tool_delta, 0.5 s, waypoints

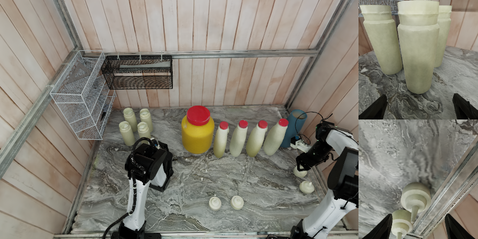R 560 847 442, 1 100 -1, 91 0 42, 73. L -171 862 568, -49 14 86, 87 0 50, 90. Camera 911, -2 75 66, 100 3 0

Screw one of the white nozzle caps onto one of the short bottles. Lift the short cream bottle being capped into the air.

R498497531498502500499 L510501548498509501499
